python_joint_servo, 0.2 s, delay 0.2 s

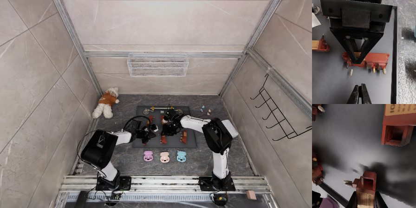R joints 36 117 76 -32 -24 29, 312 -1 32, -2 48 -88, 17 -86 -48, 24. L joints -21 95 37 7 41 40, 287 71 62, 19 -79 -58, -97 -24 0, 4. Camera -121 62 902, 64 0 -77, 0 -100 1
right.servo_j([0.632, 2.039, 1.318, -0.564, -0.419, 0.500])
right.gripper.move(0.024)
left.servo_j([-0.371, 1.656, 0.652, 0.114, 0.722, 0.695])
left.gripper.move(0.004)

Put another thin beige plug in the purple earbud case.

right.servo_j([0.631, 2.034, 1.308, -0.561, -0.440, 0.496])
right.gripper.move(0.018)
left.servo_j([-0.583, 1.264, 0.687, -0.337, 0.362, 0.368])
left.gripper.move(0.000)
